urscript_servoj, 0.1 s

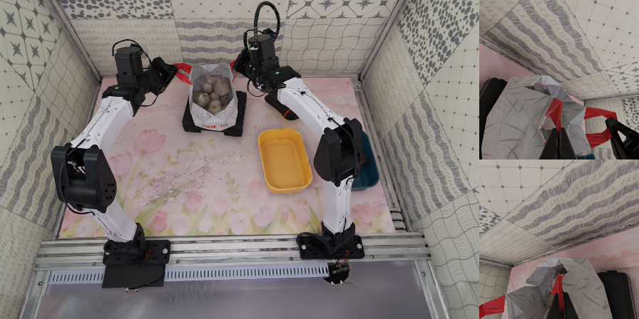R joints 29 116 111 -21 6 45, 538 -34 281, 83 33 -45, -2 -79 -61, 4. L joints -7 97 82 -10 22 -51, 502 182 282, 79 -48 -38, 4 -58 82, 4. Camera -188 4 925, 49 -3 -87, -3 -100 1
servoj([0.5048, 2.0166, 1.9292, -0.3703, 0.1090, 0.7928]) # right
rq_move(244) # right
servoj([-0.1163, 1.6955, 1.4379, -0.1672, 0.3870, -0.8932]) # left
rq_move(245) # left

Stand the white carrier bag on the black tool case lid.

servoj([0.4992, 2.0159, 1.9185, -0.3672, 0.1083, 0.7822]) # right
rq_move(255) # right
servoj([-0.1183, 1.6990, 1.4351, -0.1712, 0.3825, -0.8953]) # left
rq_move(254) # left
